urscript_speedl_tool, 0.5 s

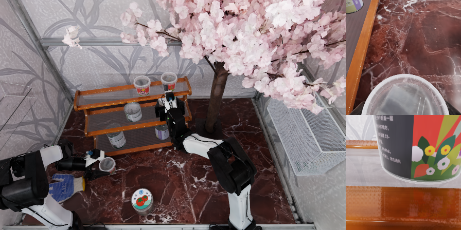R -28 660 624, -21 5 98, 98 -2 21, 84. L -300 819 379, 83 52 18, 19 3 -98, 70. Camera 887, 0 77 63, 100 0 0

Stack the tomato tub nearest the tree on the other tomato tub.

speedl(in_tool([0.000, 0.000, 0.002, 0.00, -0.01, 0.00]), a=5) # right
rq_move(39) # right
speedl(in_tool([-0.026, 0.001, 0.013, 0.00, 0.00, 0.00]), a=5) # left
rq_move(80) # left
